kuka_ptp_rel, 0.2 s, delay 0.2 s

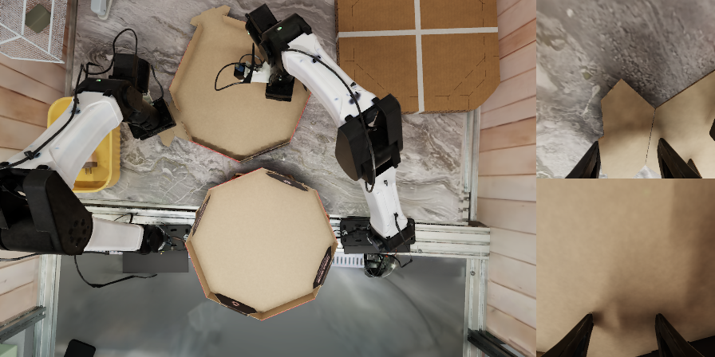R joints 33 141 122 -70 1 -49, 402 -50 16, 0 -1 -100, 99 -16 0, 59. L joints -5 104 63 -50 0 -29, 303 273 14, -2 0 -100, 39 -92 -1, 50. Camera 139 -13 739, 2 0 -100, -3 -100 0

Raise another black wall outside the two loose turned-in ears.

R: PTP_REL {A1 0.08, A2 -0.03, A3 -0.06, A4 0.03, A5 0.05, A6 0.08}
R: GRIP(60.4)
L: PTP_REL {A1 1.23, A2 -2.23, A3 0.34, A4 -0.80, A5 3.42, A6 1.21}
L: GRIP(47.6)
